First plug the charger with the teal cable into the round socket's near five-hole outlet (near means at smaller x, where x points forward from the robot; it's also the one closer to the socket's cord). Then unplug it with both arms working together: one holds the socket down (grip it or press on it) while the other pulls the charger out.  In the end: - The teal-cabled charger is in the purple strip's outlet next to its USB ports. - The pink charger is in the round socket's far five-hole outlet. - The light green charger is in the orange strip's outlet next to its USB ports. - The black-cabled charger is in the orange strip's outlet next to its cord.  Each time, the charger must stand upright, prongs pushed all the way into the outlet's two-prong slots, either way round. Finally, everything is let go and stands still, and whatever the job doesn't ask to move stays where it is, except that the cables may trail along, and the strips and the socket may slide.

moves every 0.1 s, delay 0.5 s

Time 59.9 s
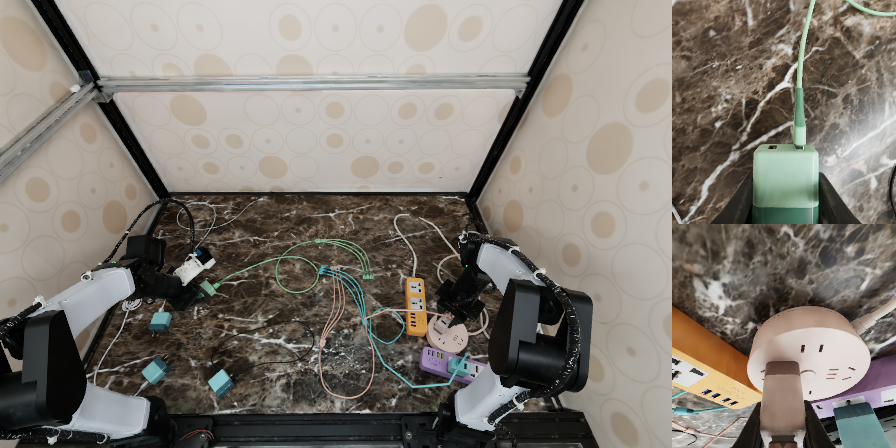C550 R568683324481596480574501432026 L412688342532589532574498432040

R500510499
R500510499
R500510499
R500511500
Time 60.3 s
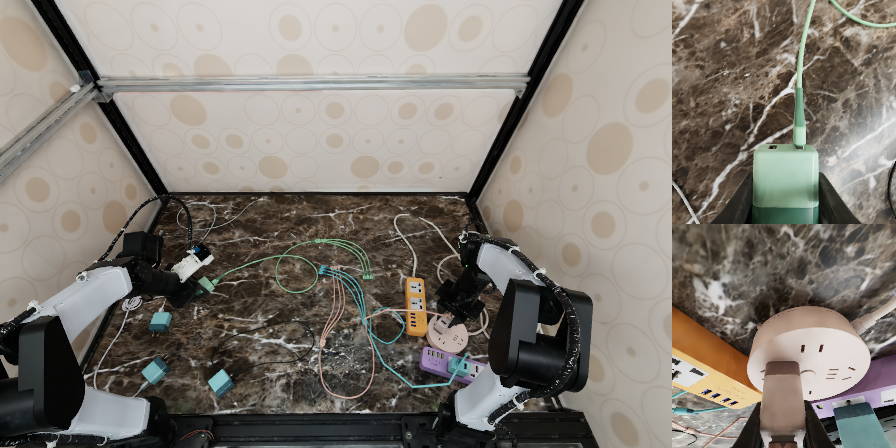C550 R568683324481596480574501432026 L411686343532588534574500432040

R500505500500499500506 L506498506503502499490
R500500500 L511497511506504498490
R500500500501499500524 L523493525515509495490
R500500500501499500523 L533490537522514492490
R500500500501499500514 L543489543528518489490
L548492542529520488490
R500494500 L551494536530522487490
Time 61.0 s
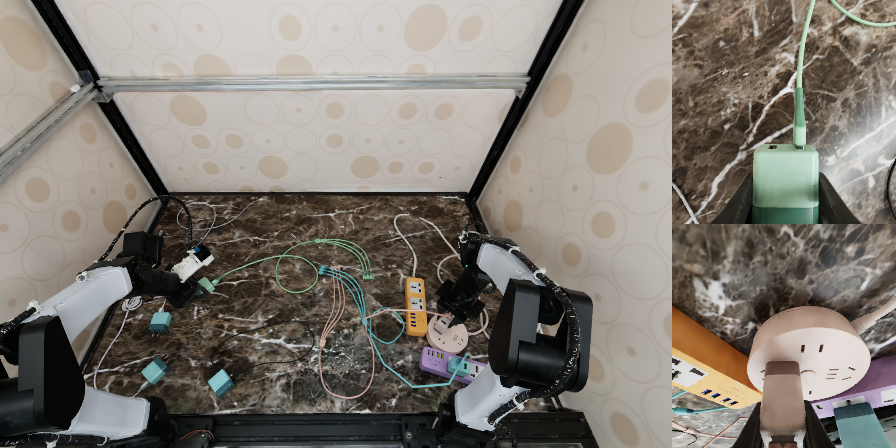C550 R568683324481596480574501432026 L412685343532588534573500432040

R500488500 L553490533531523487490
R500471501502499499500 L553485526533524487490
R501455502504499499500 L554482520534524487490
R501436503509499498500 L554479510534525487490
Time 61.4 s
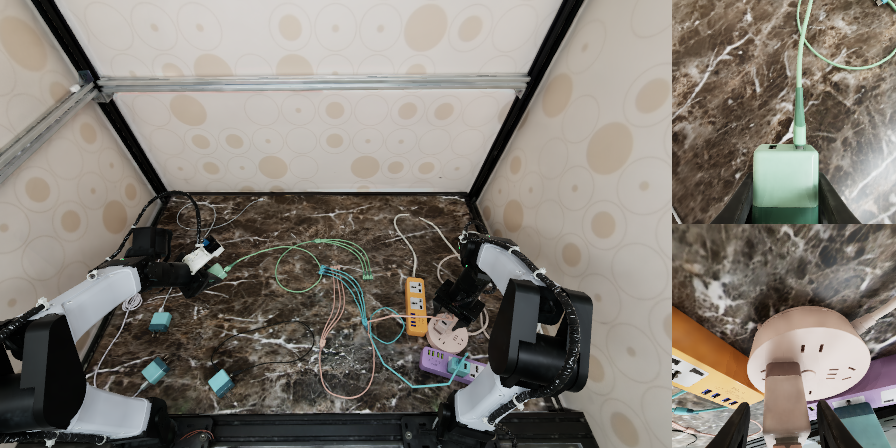C550 R568683324481596480574501432048 L421682353542578546564510424040

R500425501513499497500 L553476504534526488490
R492428506517496497500 L551473495534527488490
R485435512518492498500 L549473489534527488490
R471456528518484500500 L546475479533527489490
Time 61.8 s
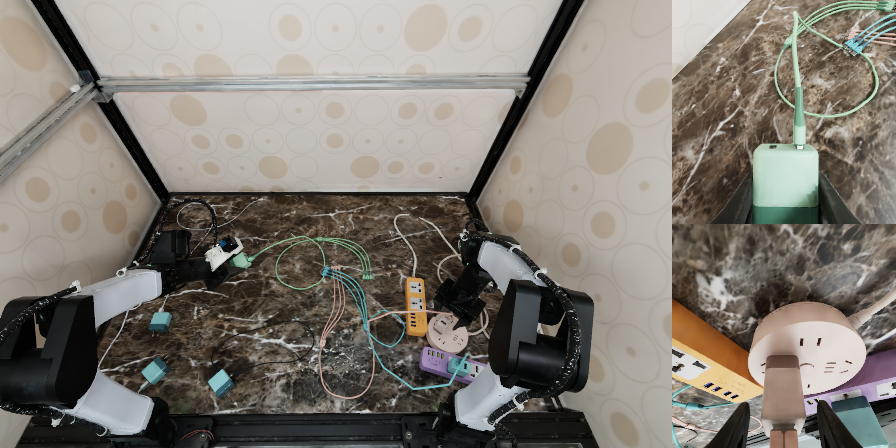C550 R568680324481596480574501433048 L437681362561559553549524416040

R460472542519478501500 L544477473532527490490
R447484552520474503500 L537479472529524491490
R440490560522472505500 L530482473526521492490
R433489562524472506500 L521488478520515494490
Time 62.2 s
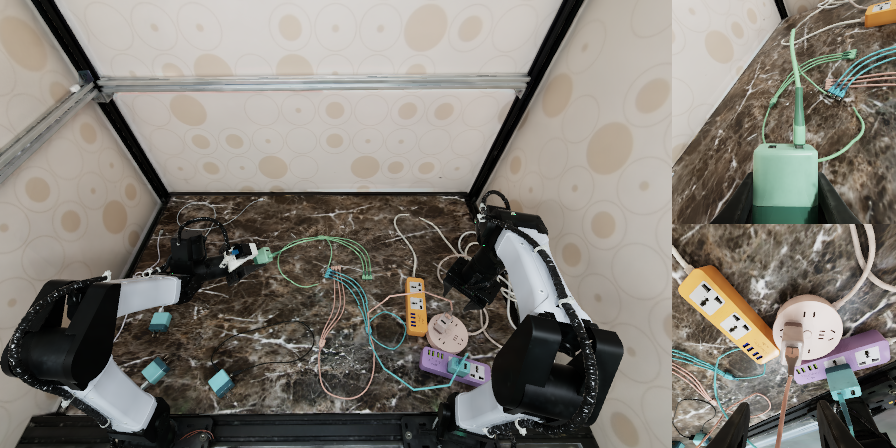C550 R568658327485599496575509435048 L453676363579536549532543416040

R428486561526472507500 L514493482515511495490
R422482555527472509500 L508498488509507497490
R419480551527472510500 L504502492505504498490
R415478544526472511500 L501505494502502499490
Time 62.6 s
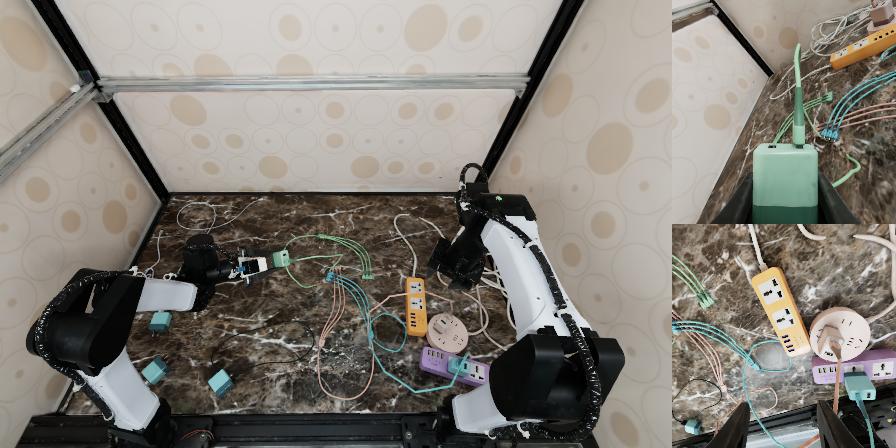C550 R556649336485599507588517456048 L466669357593516534517563424040

R412476539525473512500 L501507495
R410474531525473513500 L501509496
R408473524524474514500 L501509496
R408472517523474515500 L501508496
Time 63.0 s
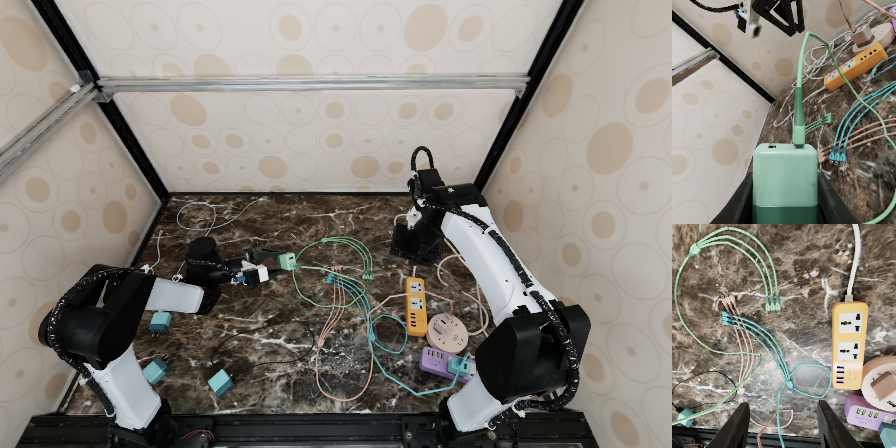C550 R534649348477596517596526488048 L471665354596508526512573432040

R408470512523475516500 L501504498
R416475509521478516500 L500501499
R423479507520480515500
R443489508516487513500
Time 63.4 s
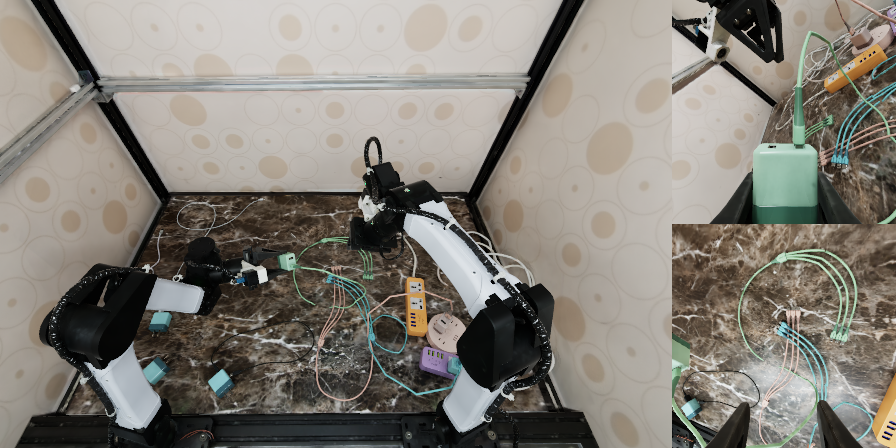C550 R509647354464590524593532520048 L471665353597506525512574434040

R459496508513492511500
R473496509510496510500
R480497508508498508500
R482490508508498508500
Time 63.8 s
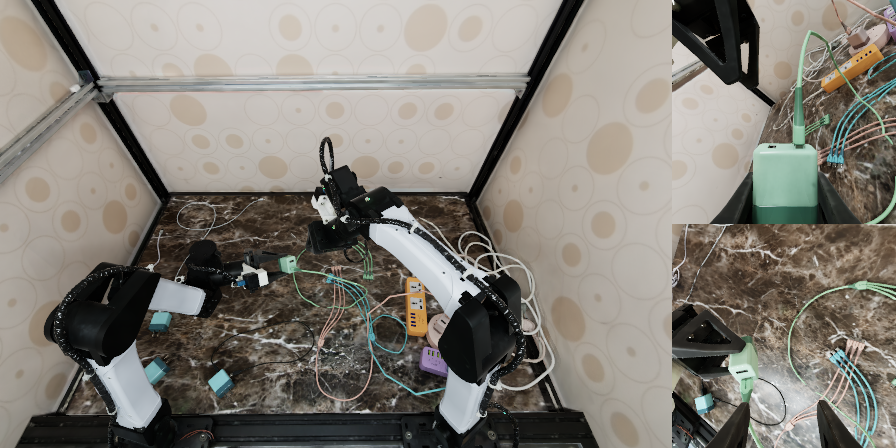C550 R486645353451583524582535546048 L471666353597506524512574434040

R483488507508498508500
R484487507507498507500
R486487506506499507500
R486486506506499507500
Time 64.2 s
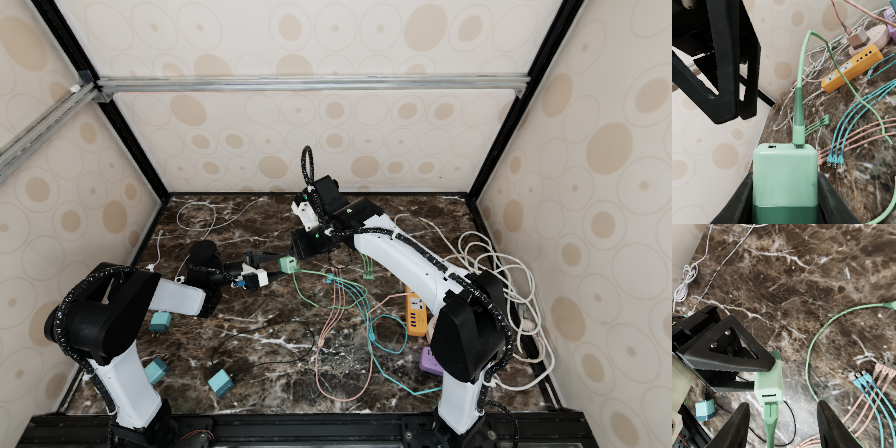C550 R477649353446580525577535554048 L471666352597506524512574434040

R486486506506499507500
R487487506506499506500
R491490505504499505500
R494492504503499504500
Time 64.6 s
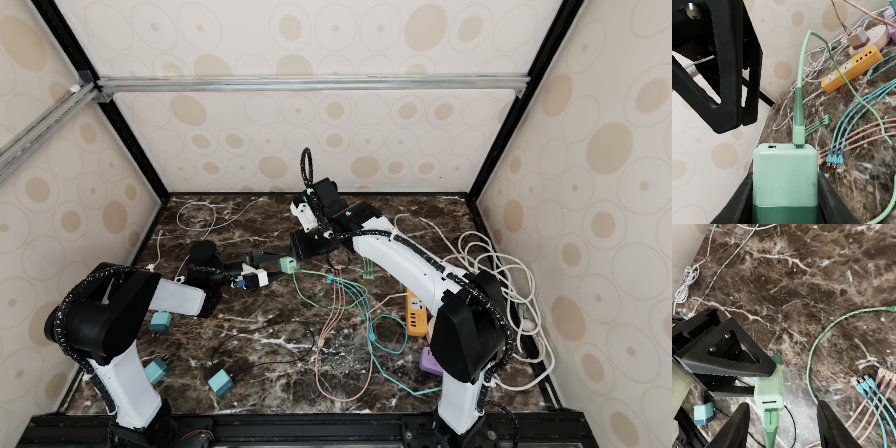C550 R476649353445579526576535555048 L471666352597506524512574433040

R497495502502500503500
R499497501
R501498500
R501496500
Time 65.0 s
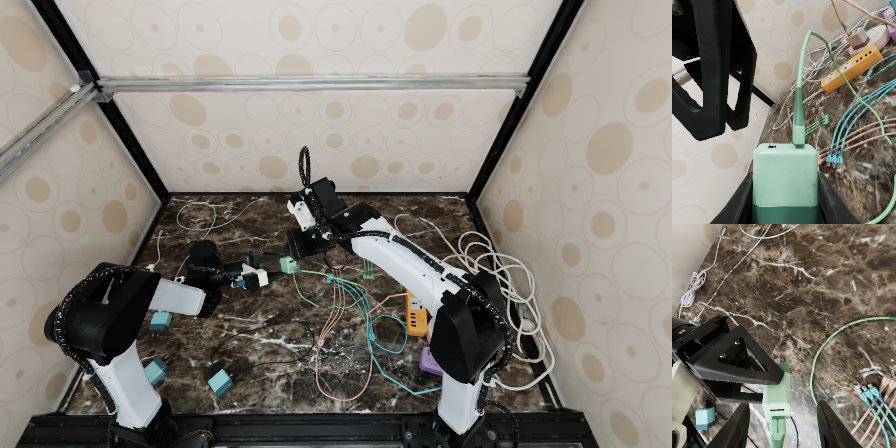C550 R474648354442577528574535557048 L471666352597506524512574433040

R501496500
R501496500
R501496500
R501496499
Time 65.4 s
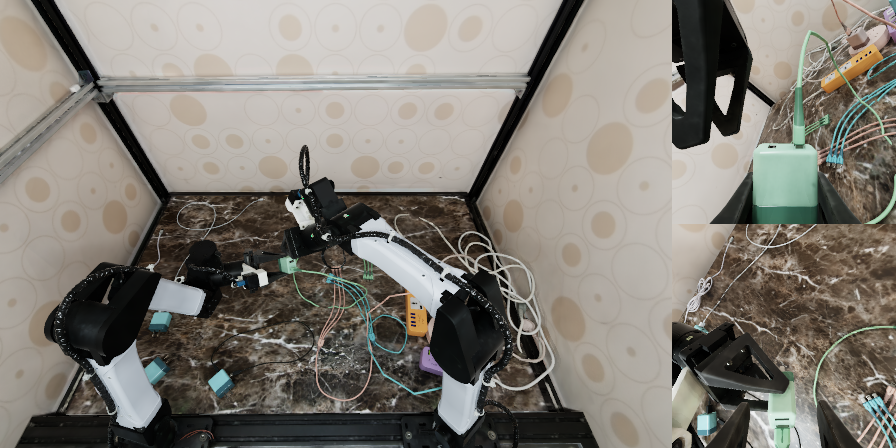C550 R473647355440575529573536558048 L471666352597506524512574433040

R501496500
R501497500
R501497500
R501497500
R501498500
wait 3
R500506496
R500512492
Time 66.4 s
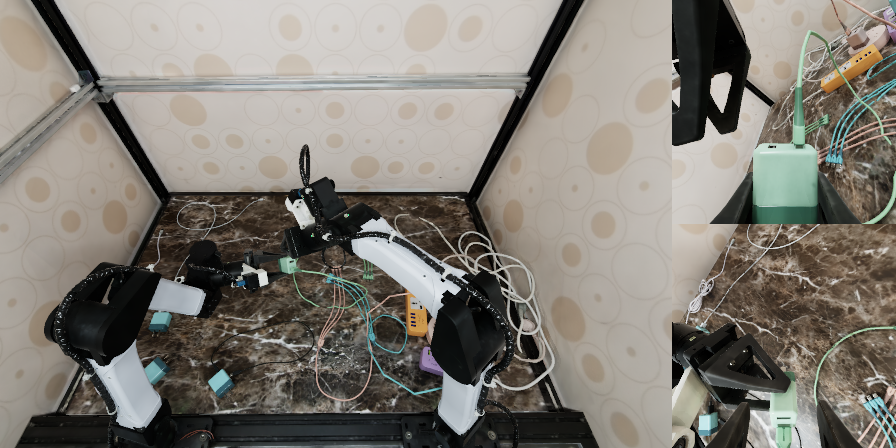C550 R473646355440574529573536558048 L471666352597507524512573433040

R499523487
R496531484
R491531489
R488527496
R489517504504501501500
R490513507503501501500
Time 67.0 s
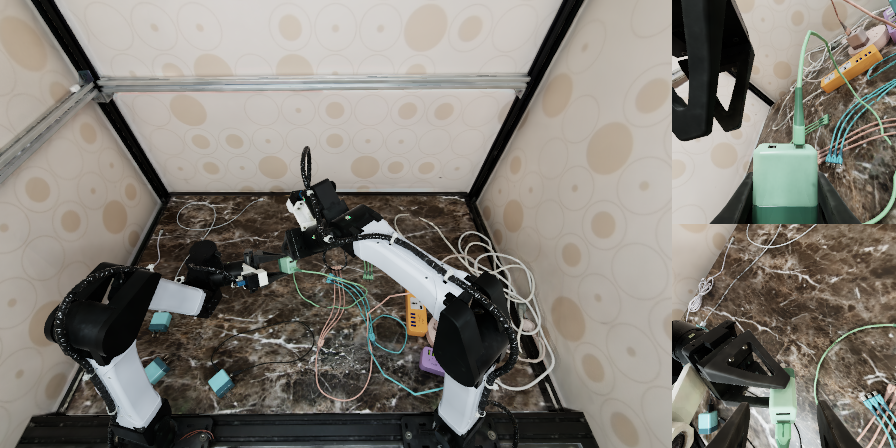C550 R474648353440574529573537558048 L471666352597507524512573433040

R494512507
R496514505
R497516503
R498516503
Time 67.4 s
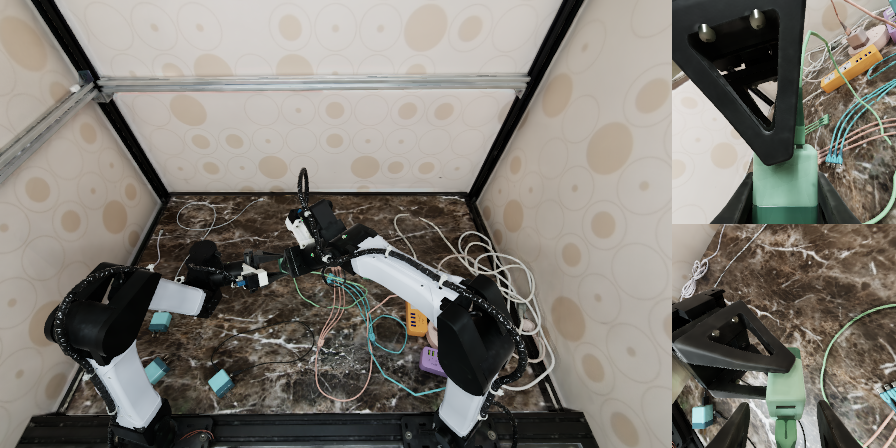C550 R472656348440575527572538558048 L471666352597507524512573433040

R498517502500501497500
R499517502499501497500
R499515500499501497500
R500509501
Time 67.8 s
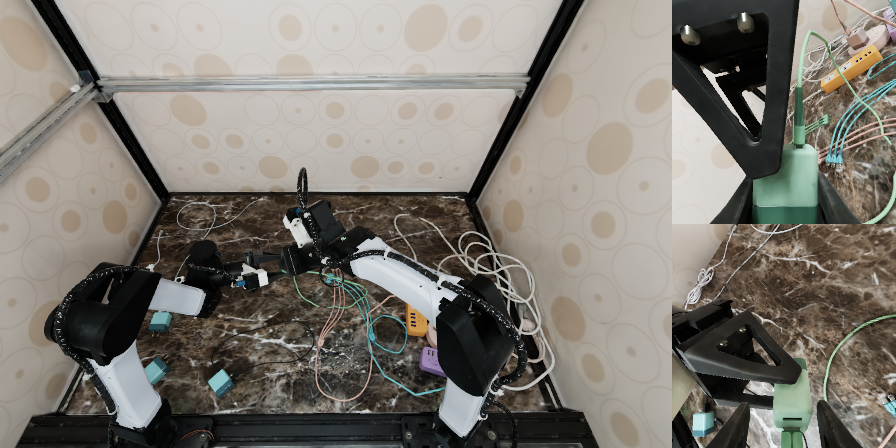C550 R471655349438573529571538559048 L471666352597507524512573433040

hold
hold
hold
hold
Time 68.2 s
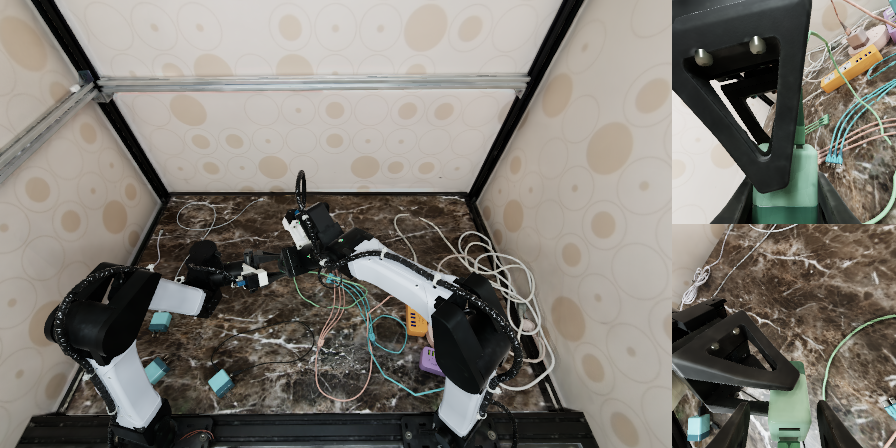C550 R470658349439574529572537559048 L471666352597507524512573433040

hold
R500499499500500500460
R501499499500500500460
R501499499500500500473
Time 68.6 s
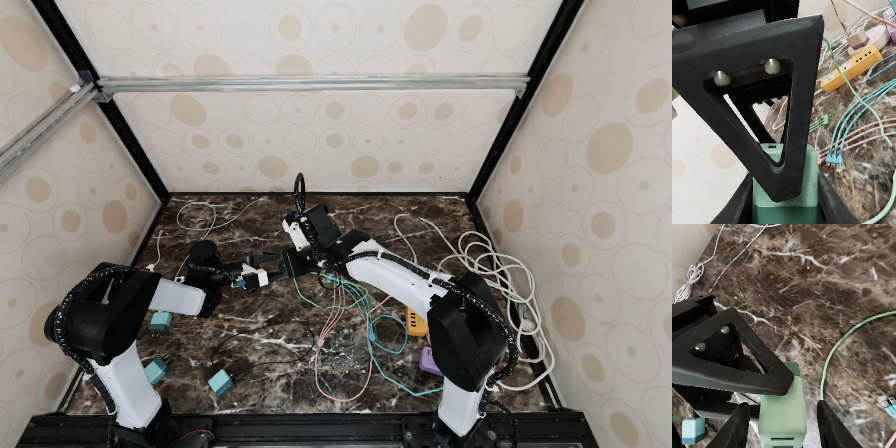C550 R470660350440574530573536558048 L471666352597507524512573433040

R501499499500500500476
R501499499500500500476
R501499499500500500476
L500500500500500500530
R500499499 L500500500500500500530
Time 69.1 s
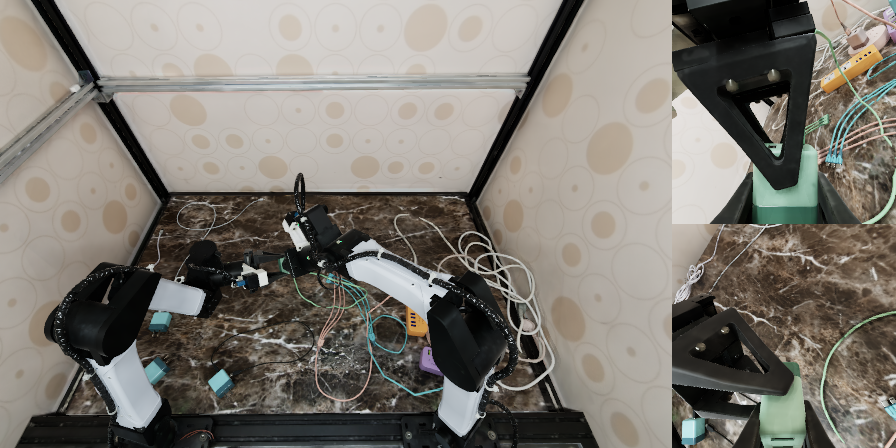C550 R470660350440574530573536558025 L471666352597507524512573433040

L495499499500500500527
R500497500 L489499498
R502493498 L479499494499500500500
R506489496 L468498492498499500500
R515480491501501500490 L475498489490497500500
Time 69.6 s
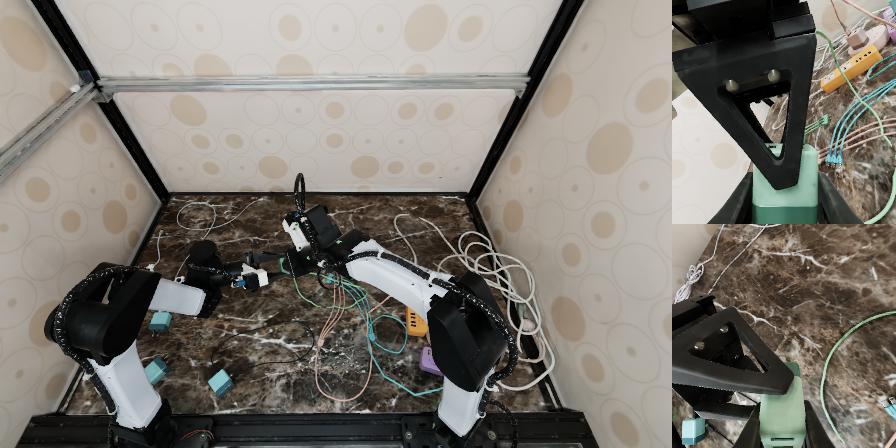C550 R470660350440574529573536558025 L471666352597507524512573433055

R524470486501503500490 L487497487483497500500
R538467490505511497490 L504501487473495500500
R548469496508519494490 L514507488463493500500
R559481504511529489490 L520514490456490500500
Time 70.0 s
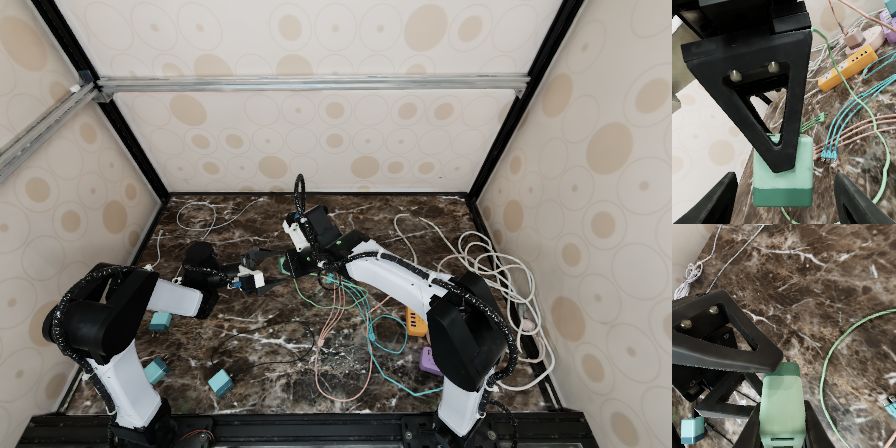C550 R470660349440575529573536558025 L467668351597507525512571431069

R565490510512536486490 L520517492453488501500
R570495515513541484490 L518518494452485502500
R571493516515543483490 L517517495452484502500
R574492515514542484490 L516513493453483503500
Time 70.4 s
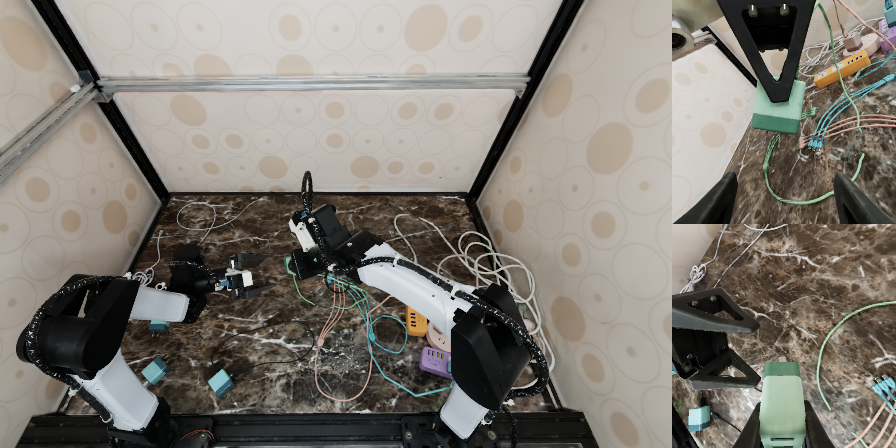C550 R476653345442574534576534556025 L463668348596512527515559421069

R577491514512541484490 L514509493455481504500
R580494507502533486490 L510503489457479506500
R582499501493526489490 L506500485459476508500
R586505493479516493490 L502500481460474511500
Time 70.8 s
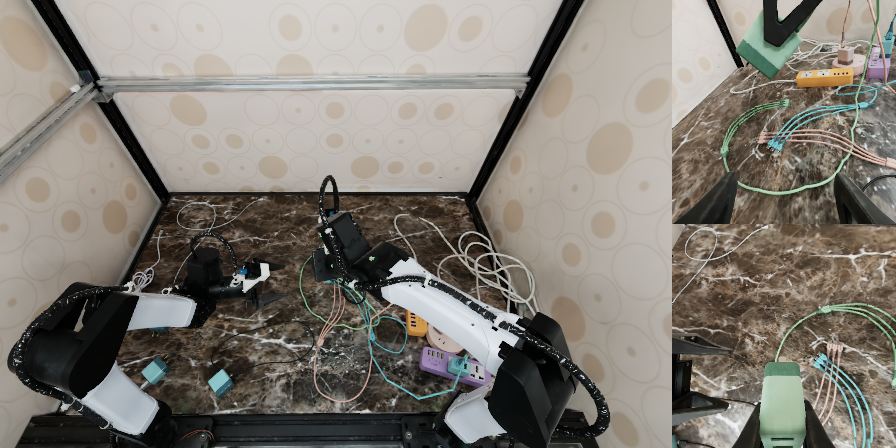C550 R493650346466575557593518532025 L471674342594525525520519404069

R582508485469507498490 L499502478460473513500
R567512477460499503490 L497503477460473514500
R553516470455493506490 L495504475460472515500
R535527465451490508490 L490504472462470516500
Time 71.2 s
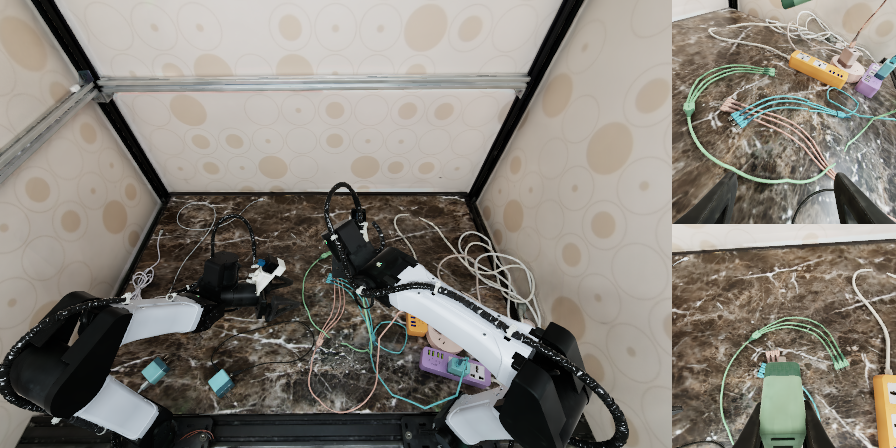C550 R511650349497573568600503500025 L476678335588542522534476409069

R525535459448490509490 L486503469465469518500
R518536458451491509490 L477501466469466520500
R515531460456493509490 L470499466473464523500
R513527467465494507490 L462499464477462525500
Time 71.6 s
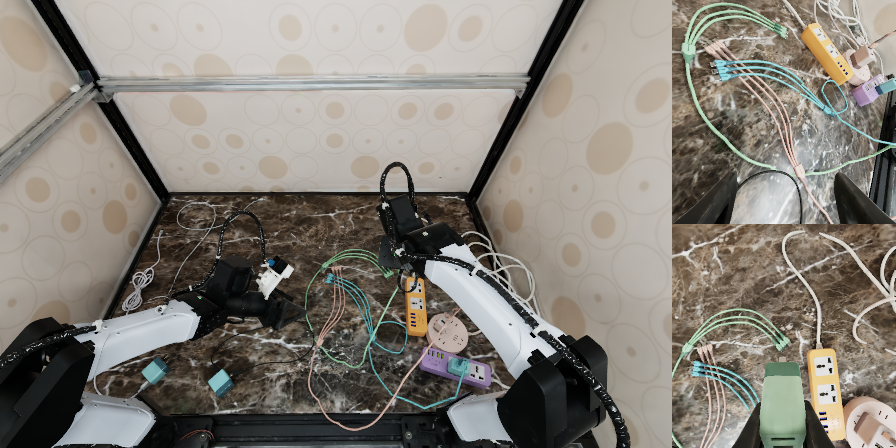C550 R539651350508588547599500484025 L479678325577561519556450434069

R513525473471496505490 L457499463480461528500
R510521479479497504490 L451500463483460529500
R509517483483498503490 L447500465486459530500
R506509486488498503490 L439503470494458529500
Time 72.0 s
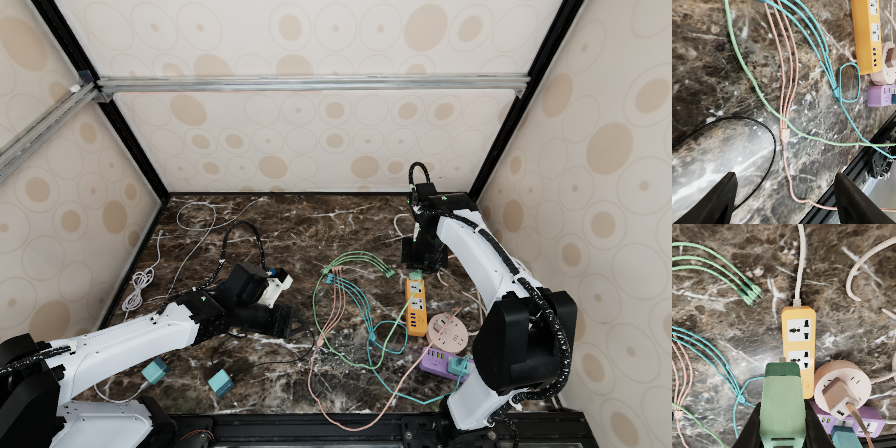C550 R549662345501600504599500488025 L477680314561578512578444471069

R505506486490499502490 L433504473501458530500
R503503486491499502490 L428506478509459530500
R502502486491500502490 L422510480514459532500
R502502486491500502490 L425510485515463530500
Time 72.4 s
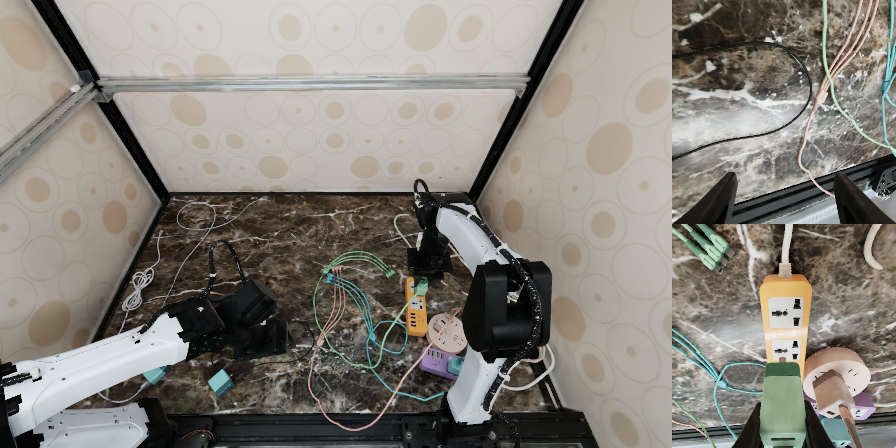C550 R553671342498598482600501490025 L469681302536593509593464508069

R502502486491500502490 L431506490516467527500
R502502486491500502490 L445500496514475520500
R502502486491500502490 L456497499512482517500
R501501487492500502490 L468495501508489513500
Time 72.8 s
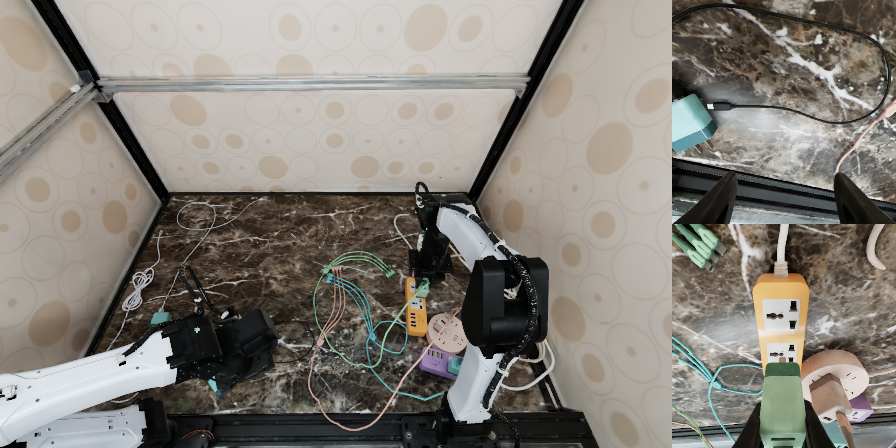C550 R554673342497598480600501491025 L455683293508598515590486541069

R500499489494500501490 L475495502506494511500
R499498492496500501490 L478495502504497510500
R500498495 L479496501503499510500
R500499498 L480496500502500510500
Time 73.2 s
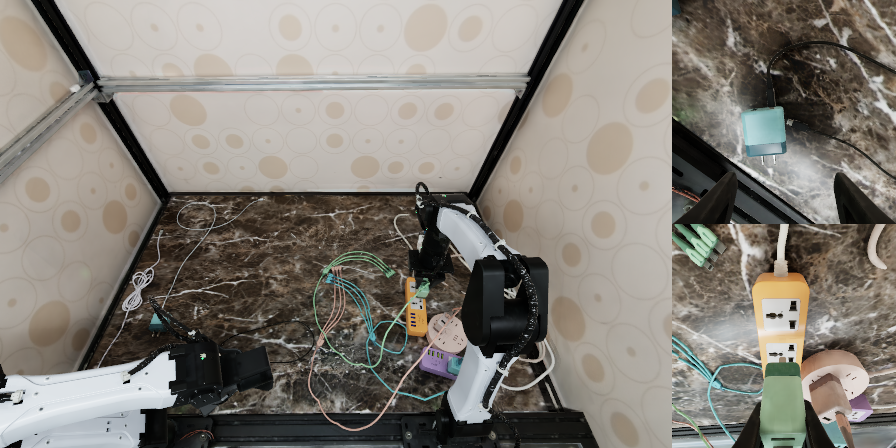C550 R555673342497598479600501491025 L440688290483596524576498565069

L480496500502500510500
L483496500501501509500
L486497500501501507500
L491498499500501504500
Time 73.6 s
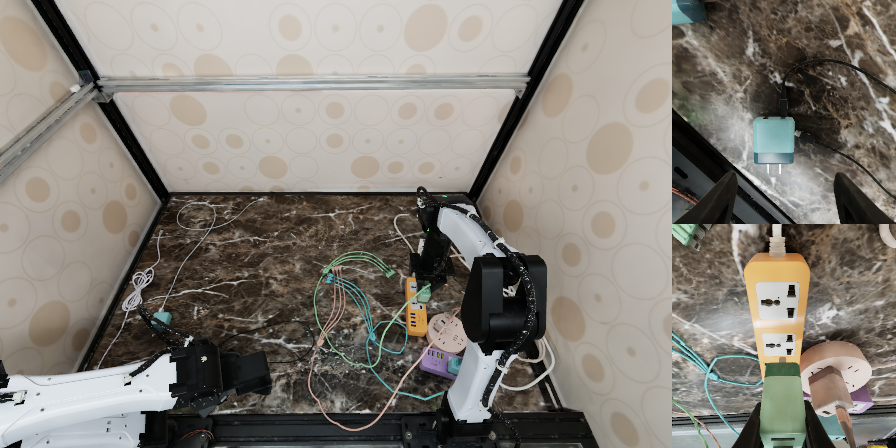C550 R555674339496596473600502491025 L438688290479594526571496570069

L495499499
hold
hold
hold
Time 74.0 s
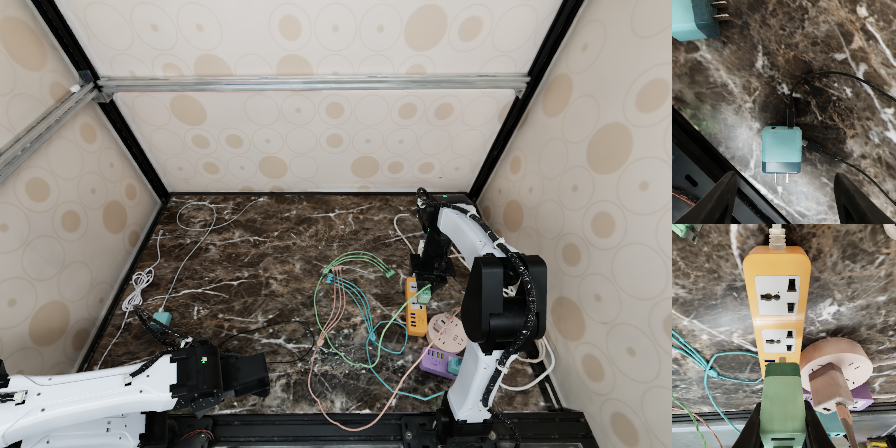C550 R555673339495596472600502491025 L434687291474592528571499571069

hold
hold
hold
hold
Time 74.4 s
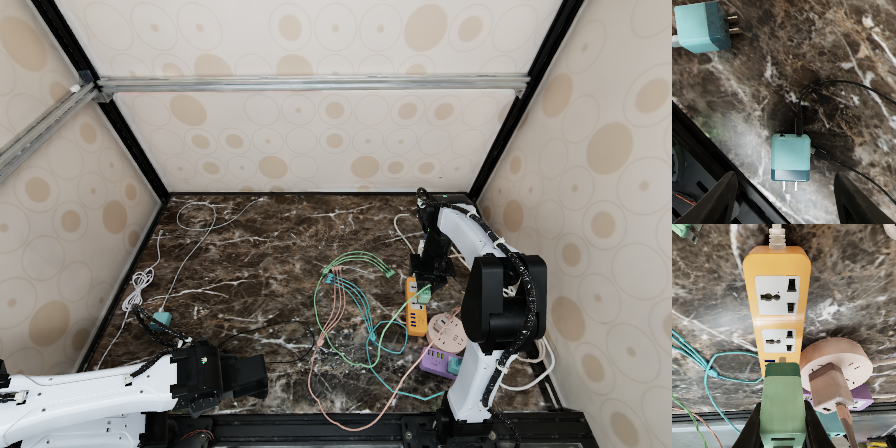C550 R555673339495596472600502491025 L432687290471591528571501570069

hold
hold
R502504501 L502506500500500500492
R505508502502500499490 L503512501500500500492
R505511501 L505521502500501500495
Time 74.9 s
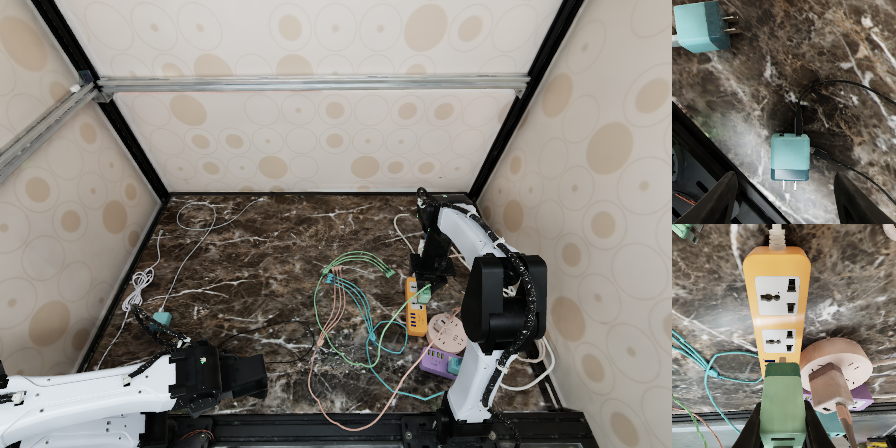C550 R555673339495596472600502491025 L432687290471592528571501570069

R505514499 L507528503
R504514497 L509529504
R503513497 L510527504501501496500
R503511497 L511522504501501496500
R502510496 L510520504501500496500
R502508496 L509515504501500497500
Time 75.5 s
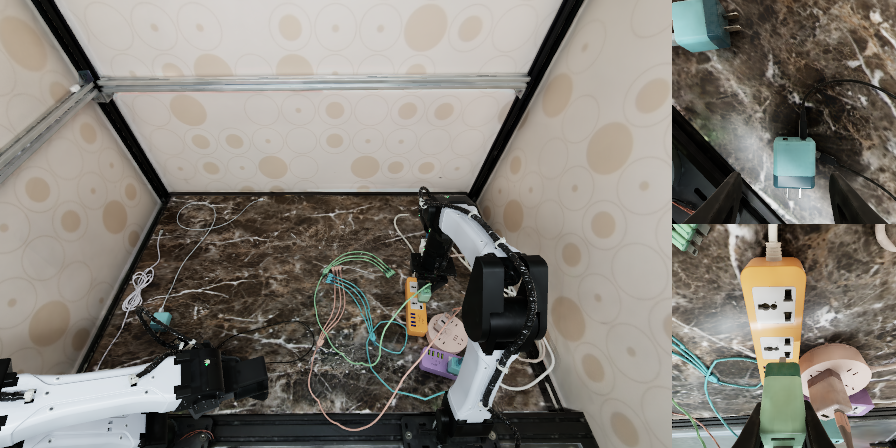C550 R556675340495597475599503490025 L431690290469591528571503570062

R502506495 L507512503501500497500
R502506495 L507507502501500497500
R502505495 L505505502
R502505495 L504503502
